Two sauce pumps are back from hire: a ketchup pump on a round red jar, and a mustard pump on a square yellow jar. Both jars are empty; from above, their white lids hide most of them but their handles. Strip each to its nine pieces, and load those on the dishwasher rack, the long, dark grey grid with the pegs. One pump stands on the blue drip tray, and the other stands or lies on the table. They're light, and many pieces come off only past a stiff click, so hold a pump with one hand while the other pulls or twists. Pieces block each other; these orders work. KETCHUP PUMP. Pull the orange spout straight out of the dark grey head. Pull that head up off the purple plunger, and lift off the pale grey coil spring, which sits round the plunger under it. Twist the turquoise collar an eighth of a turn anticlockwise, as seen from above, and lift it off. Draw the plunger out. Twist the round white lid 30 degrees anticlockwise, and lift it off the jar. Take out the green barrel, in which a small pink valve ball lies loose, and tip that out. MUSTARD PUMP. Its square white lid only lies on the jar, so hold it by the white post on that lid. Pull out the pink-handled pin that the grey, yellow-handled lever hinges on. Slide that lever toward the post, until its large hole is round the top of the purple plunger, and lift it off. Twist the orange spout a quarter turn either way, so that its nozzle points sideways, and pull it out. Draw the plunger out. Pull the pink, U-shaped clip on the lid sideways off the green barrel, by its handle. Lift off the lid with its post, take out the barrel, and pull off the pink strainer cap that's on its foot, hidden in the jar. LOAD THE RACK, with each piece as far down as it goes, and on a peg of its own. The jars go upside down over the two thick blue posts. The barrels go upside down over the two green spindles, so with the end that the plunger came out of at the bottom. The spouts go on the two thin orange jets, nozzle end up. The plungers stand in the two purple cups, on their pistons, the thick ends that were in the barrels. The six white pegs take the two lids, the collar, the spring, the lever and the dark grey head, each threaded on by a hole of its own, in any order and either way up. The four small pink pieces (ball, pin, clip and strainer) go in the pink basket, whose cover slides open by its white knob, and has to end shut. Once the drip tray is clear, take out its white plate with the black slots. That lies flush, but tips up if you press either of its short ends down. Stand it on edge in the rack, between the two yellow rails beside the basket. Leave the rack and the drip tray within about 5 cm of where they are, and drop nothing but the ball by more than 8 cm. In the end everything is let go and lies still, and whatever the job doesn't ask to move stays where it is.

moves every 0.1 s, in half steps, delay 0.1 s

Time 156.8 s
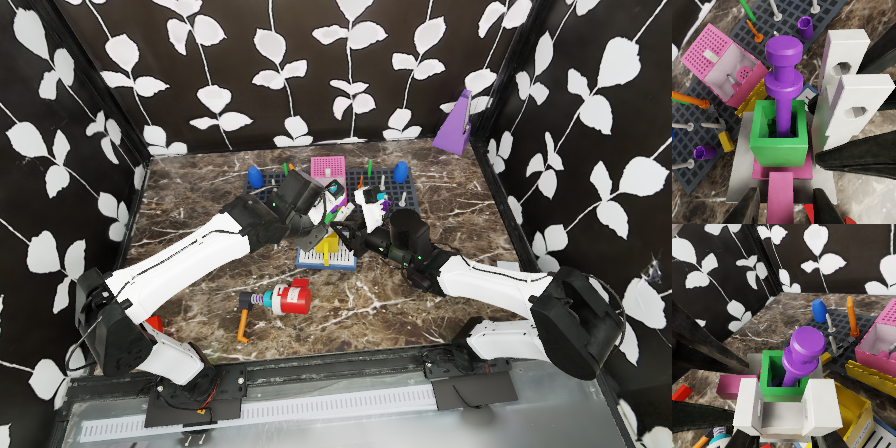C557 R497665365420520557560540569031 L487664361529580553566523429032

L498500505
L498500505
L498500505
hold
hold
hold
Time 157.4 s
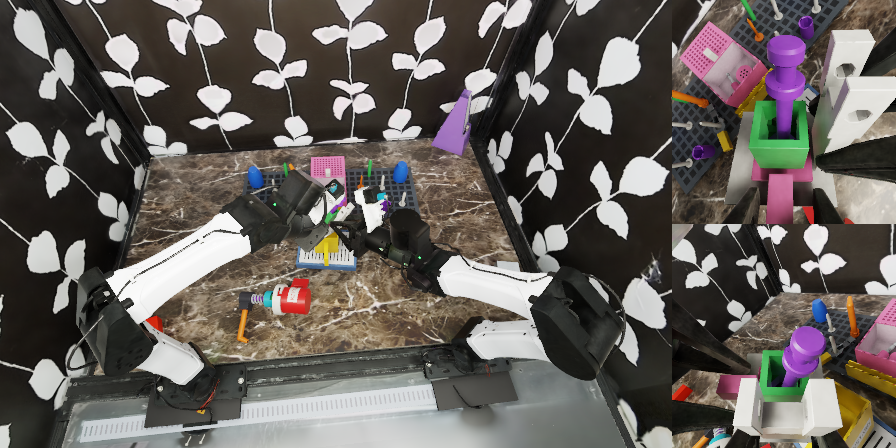C557 R497665365420520557560540569031 L487665361529580553567522429032

hold
L500498500501500497468
L500498500502500499468
L498498501500500500488
L503498497499502498488
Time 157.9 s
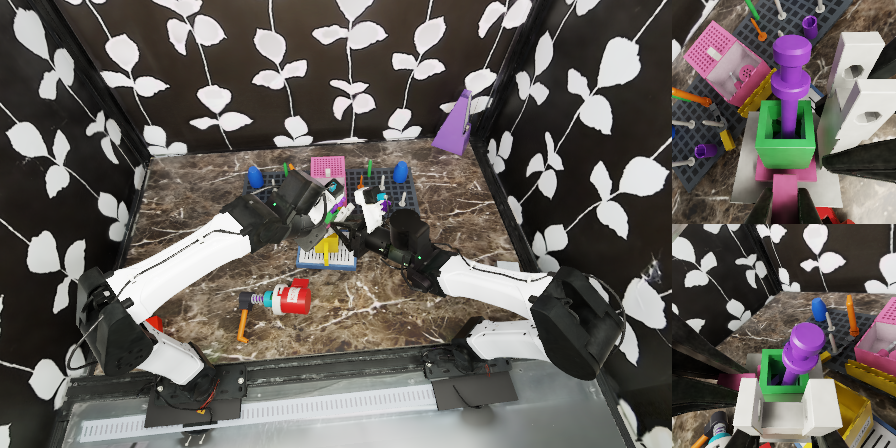C557 R497665365421521557560540569031 L487664362528580554568523430013

L503498497499502498488
L506494498
L506488499
L509484501
L510480502
L511474504
L511472504
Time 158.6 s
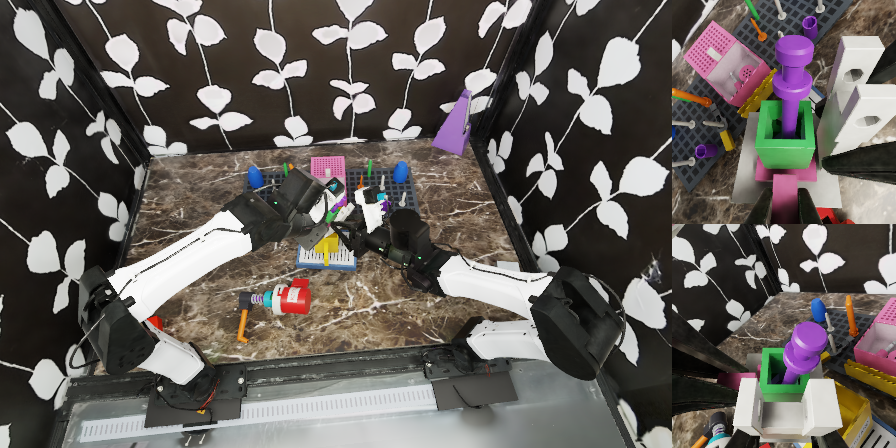C557 R498665365421521557560540569031 L487664362527580553568523430013

L510472502
L512472502
L511472500
L513472501
L511474500
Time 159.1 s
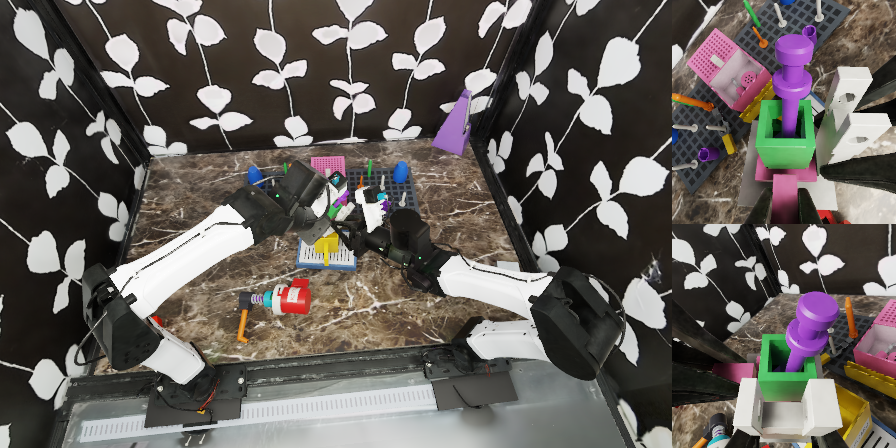C557 R498665365421520558560540569031 L489661363528580553568522430013

L511474500
L511476500
L511474500
L510474498
L507480497
